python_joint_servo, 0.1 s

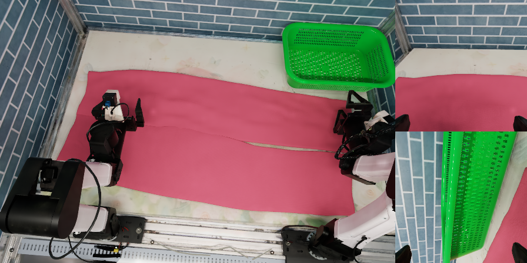R joints -21 109 30 67 -21 78, 432 -405 97, 98 0 -19, -19 -14 -97, 95. L joints 0 88 13 64 -4 0, 368 309 117, 98 5 -20, 5 -100 -2, 94. Camera -1 56 824, 38 2 -93, 8 -100 1
right.servo_j([-0.369, 1.900, 0.532, 1.170, -0.358, 1.359])
right.gripper.move(0.095)
left.servo_j([-0.006, 1.535, 0.221, 1.117, -0.067, 0.001])
left.gripper.move(0.094)

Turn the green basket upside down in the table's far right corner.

right.servo_j([-0.391, 1.947, 0.562, 1.260, -0.406, 1.516])
